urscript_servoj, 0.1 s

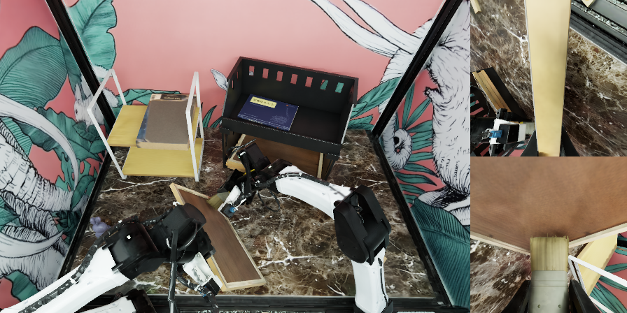R joints 40 118 93 -31 -25 -107, 350 85 107, 11 64 -76, 39 67 63, 37. L joints -52 52 55 -61 6 97, 128 116 193, 25 -48 -84, -43 73 -54, 14. Camera -120 52 880, 63 0 -77, 1 -100 0
servoj([0.6924, 2.0629, 1.6170, -0.5380, -0.4279, -1.8737]) # right
rq_move(152) # right
servoj([-0.9060, 0.9031, 0.9567, -1.0644, 0.0977, 1.6907]) # left
rq_move(217) # left

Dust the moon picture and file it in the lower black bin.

servoj([0.7233, 1.8951, 1.3797, -0.4537, -0.4099, -1.8394]) # right
rq_move(255) # right
servoj([-0.8968, 0.9056, 0.9551, -1.0506, 0.0878, 1.7058]) # left
rq_move(255) # left
